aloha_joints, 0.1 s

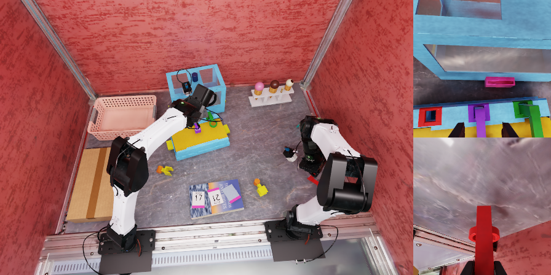R joints -13 89 59 -73 23 -58, 182 -416 90, -29 -35 -89, 73 -68 2, 14. L joints -37 121 107 -41 -28 -41, 469 41 161, 69 6 -73, 18 -98 8, 29. Camera -119 4 887, 53 -1 -85, -6 -100 -2
[-0.651, 2.113, 1.866, -0.718, -0.480, -0.718, 0.32, -0.219, 1.559, 1.033, -1.280, 0.403, -1.006, 0.15]

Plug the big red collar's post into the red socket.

[-0.635, 1.903, 1.840, -0.835, -0.245, -0.605, 0.38, -0.361, 1.557, 1.247, -1.255, 0.207, -1.188, 0.00]
